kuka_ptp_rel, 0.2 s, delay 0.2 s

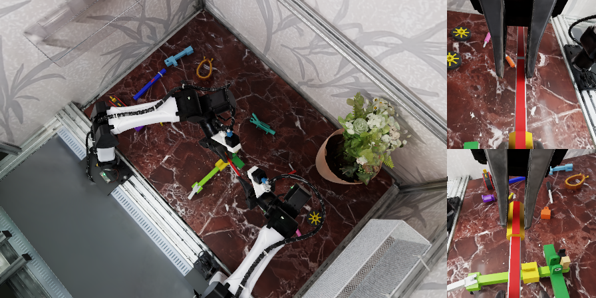R joints 6 90 75 -55 -65 -57, 303 -119 241, 5 92 -39, 98 -13 -18, 21. L joints -30 111 105 -57 56 44, 309 -37 247, -21 -84 -50, -97 11 23, 16. Camera 179 -152 1166, 15 15 -98, 71 -70 0

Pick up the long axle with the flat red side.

R: PTP_REL {A1 -0.83, A2 0.31, A3 0.94, A4 -2.31, A5 -0.09, A6 -2.02}
R: GRIP(21.9)
L: PTP_REL {A1 0.00, A2 0.00, A3 0.00, A4 0.00, A5 -0.05, A6 0.00}
L: GRIP(0.0)
